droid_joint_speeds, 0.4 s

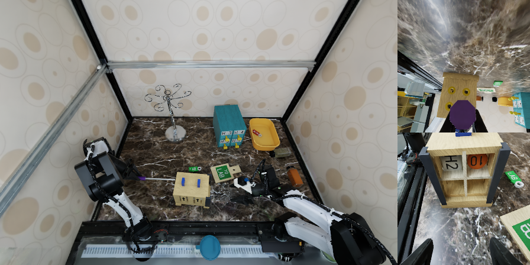R joints 22 59 17 -9 -52 -40, 151 -98 95, 5 88 -47, 99 -9 -7, 64. L joints 34 105 75 -91 27 -46, 219 365 118, -12 -64 -76, 99 -6 -10, 17. Camera -137 68 883, 65 0 -76, 0 -100 1

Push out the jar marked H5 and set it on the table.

[0.00, 0.01, 0.02, -0.03, 0.01, -0.01, 0.32, 0.00, 0.00, 0.00, 0.00, 0.00, 0.00, 1.00]
